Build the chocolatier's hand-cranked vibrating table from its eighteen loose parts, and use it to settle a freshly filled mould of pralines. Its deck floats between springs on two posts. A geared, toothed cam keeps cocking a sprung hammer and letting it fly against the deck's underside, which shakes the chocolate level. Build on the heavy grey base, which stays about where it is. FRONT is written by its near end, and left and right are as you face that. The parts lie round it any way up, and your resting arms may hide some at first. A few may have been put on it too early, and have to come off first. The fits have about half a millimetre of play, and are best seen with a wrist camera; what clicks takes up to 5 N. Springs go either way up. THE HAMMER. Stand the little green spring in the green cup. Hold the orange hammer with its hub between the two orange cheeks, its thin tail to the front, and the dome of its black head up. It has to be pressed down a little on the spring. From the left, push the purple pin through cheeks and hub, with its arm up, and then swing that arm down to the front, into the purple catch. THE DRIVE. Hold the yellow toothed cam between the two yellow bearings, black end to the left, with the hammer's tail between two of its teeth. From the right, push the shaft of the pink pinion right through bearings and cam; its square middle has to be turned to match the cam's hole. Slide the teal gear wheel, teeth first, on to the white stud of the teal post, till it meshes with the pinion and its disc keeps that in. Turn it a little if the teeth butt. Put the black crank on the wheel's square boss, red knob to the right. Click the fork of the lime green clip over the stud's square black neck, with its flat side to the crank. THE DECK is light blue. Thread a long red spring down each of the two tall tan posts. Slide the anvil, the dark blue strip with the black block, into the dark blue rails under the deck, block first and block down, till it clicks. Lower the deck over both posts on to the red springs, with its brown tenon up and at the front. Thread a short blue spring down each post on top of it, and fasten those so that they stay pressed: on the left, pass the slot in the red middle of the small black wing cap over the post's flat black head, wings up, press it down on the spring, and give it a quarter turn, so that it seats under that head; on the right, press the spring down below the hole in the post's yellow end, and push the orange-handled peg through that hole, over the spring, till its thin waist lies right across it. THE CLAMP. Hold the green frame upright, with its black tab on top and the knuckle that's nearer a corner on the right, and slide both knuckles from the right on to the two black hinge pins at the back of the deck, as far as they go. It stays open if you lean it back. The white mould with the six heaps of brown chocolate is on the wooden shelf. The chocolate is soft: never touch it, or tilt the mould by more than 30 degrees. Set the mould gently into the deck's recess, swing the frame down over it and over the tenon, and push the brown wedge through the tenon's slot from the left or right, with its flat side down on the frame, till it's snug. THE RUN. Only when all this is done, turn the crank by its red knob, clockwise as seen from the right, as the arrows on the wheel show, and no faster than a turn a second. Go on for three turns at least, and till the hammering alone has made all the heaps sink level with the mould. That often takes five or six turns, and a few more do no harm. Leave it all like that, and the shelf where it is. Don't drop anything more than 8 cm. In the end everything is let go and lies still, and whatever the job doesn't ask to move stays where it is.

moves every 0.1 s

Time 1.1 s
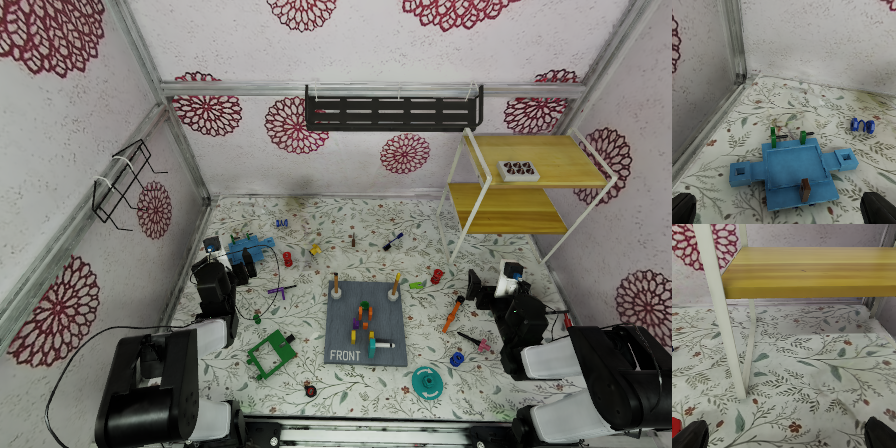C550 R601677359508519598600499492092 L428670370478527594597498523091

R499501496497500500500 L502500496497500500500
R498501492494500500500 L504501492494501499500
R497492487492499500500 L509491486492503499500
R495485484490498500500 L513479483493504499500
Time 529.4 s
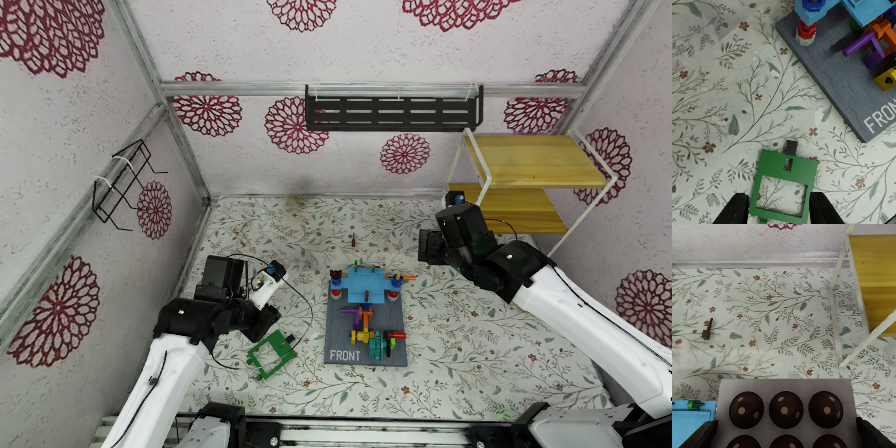C550 R558641359500564577600502498078 L465662325533584543578501437033

R469521504502505500490
R475519504501504500490
R477520505501505500490
R476519505502505500490
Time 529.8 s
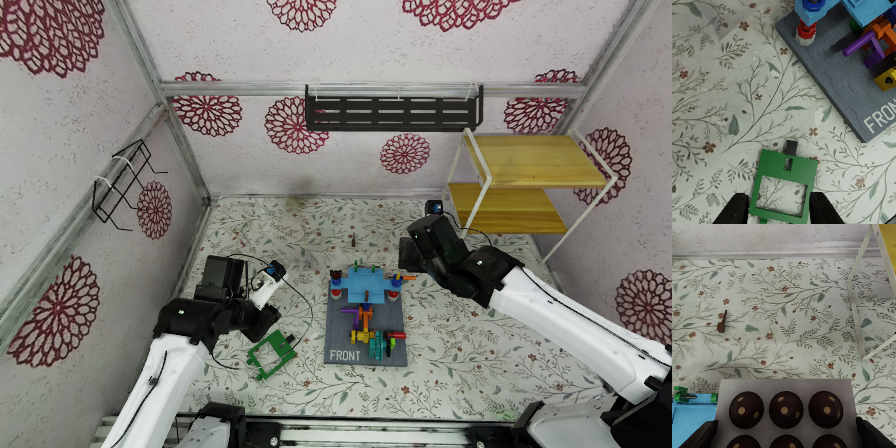C550 R549646358500565576600503498078 L465662325533584543578501437033

R468522503502504500490
R476518504502504500490
R476517505502505500490
R475515505503505500490
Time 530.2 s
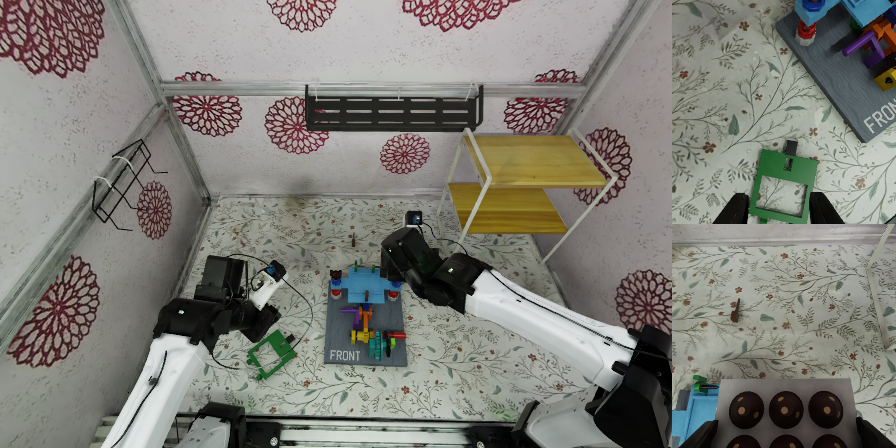C550 R540653356500566575600503498078 L465662325533584543578501437033

R466518504503504500490
R473511505503504501490
R474510507504504502490
R473509508504505502490
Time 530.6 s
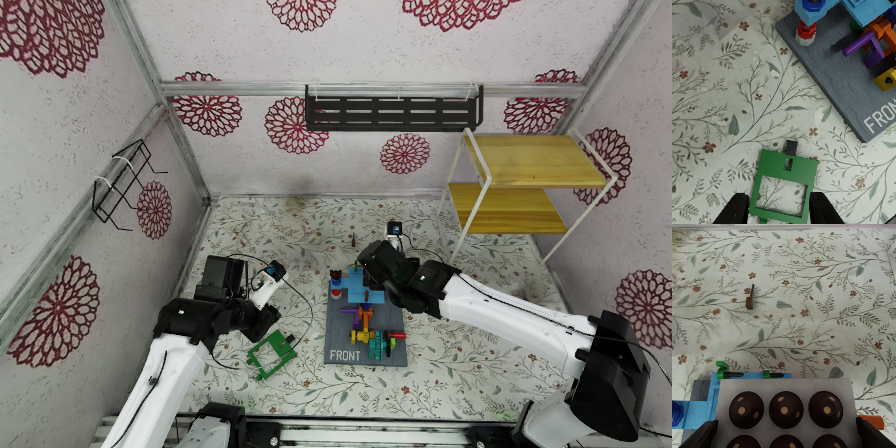C550 R530660355499567574600503498078 L465662325533584543578501437033

R469511507504504502490
R470519506503503502490
R477522506503504502490
R487515508504504501490
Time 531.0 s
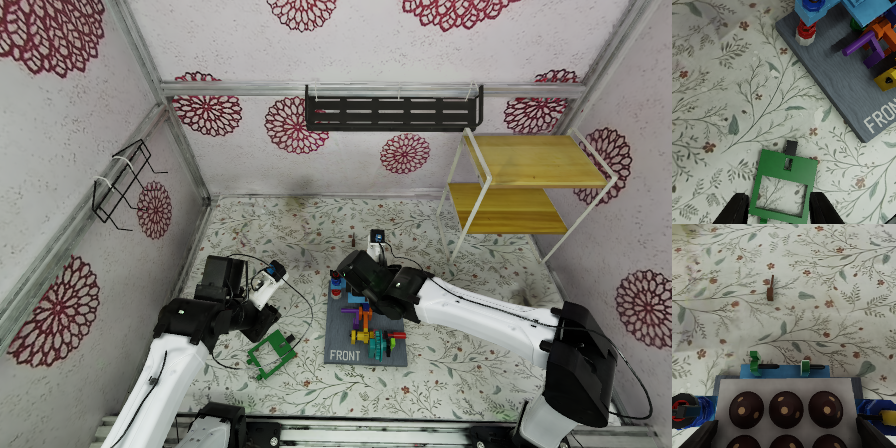C550 R521666354498568574600506498078 L465662325533584543578501437033

R492515509504504500490
R497517509504503500490
R499516509503503499490
R502522506502503497490
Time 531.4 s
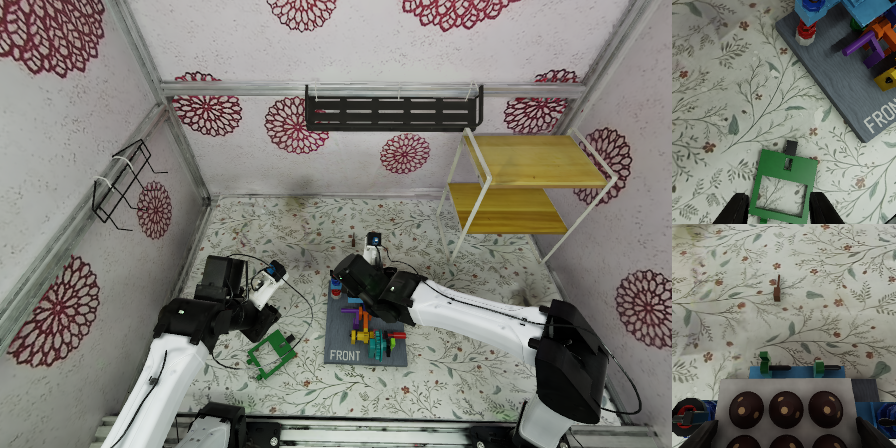C550 R519668355496566575600509497078 L465662325533584543578501437033

R502523506502503497490
R503523505502502496490
R503522505501502496490
R503519505502502496490
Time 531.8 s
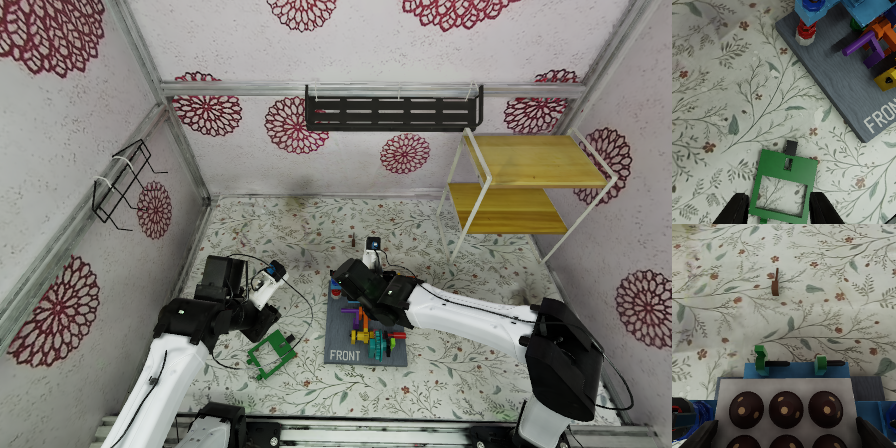C550 R519672355497566575600509497078 L465662325533584543578501437033

R503518505502502496490
R504518505501502496490
R505518504501502495490
R506519503501502495490
